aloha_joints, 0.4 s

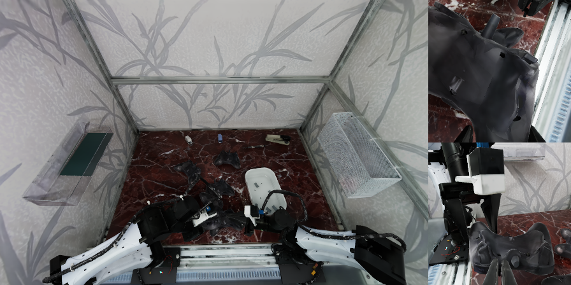R joints 58 62 6 58 -22 2, 111 -3 200, 17 98 4, 98 -17 -3, 2. L joints -59 48 48 -59 6 7, 93 110 175, 17 -49 -85, -93 -36 2, 51. Camera -82 64 912, 62 -2 -79, -2 -100 0
[-1.027, 0.836, 0.843, -1.034, 0.105, 0.122, 0.55, 1.015, 1.079, 0.109, 1.010, -0.377, 0.041, 0.02]

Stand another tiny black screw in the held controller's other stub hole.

[-1.027, 0.836, 0.843, -1.034, 0.105, 0.122, 0.11, 1.068, 1.236, 0.199, 1.116, -0.315, 0.037, 0.00]
